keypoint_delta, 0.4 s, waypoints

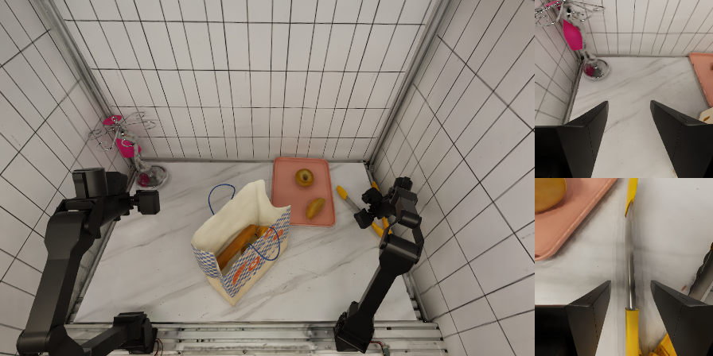R 404 872 553, -22 89 39, 85 -2 52, 46. L -371 595 431, 1 64 77, 100 -1 0, 49. Camera 915, 1 76 65, 100 -1 0

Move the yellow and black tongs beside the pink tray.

R499518505495500495501500501 L499501501506500500497500500
